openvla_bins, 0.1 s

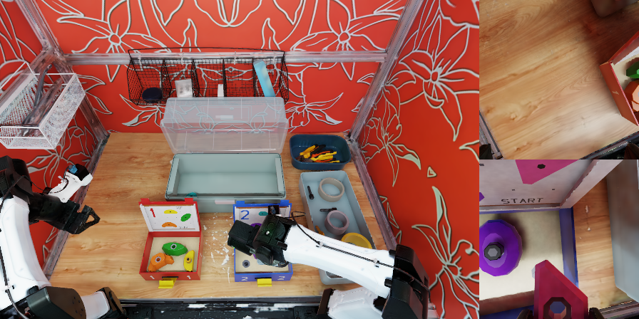R 116 257 746, 27 30 92, 96 -12 -24, 36. L -422 142 699, 18 30 94, 91 32 -27, 96. Camera 877, -1 -64 -76

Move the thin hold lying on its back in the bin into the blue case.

128 131 131 128 128 128 61 128 128 128 128 128 128 255
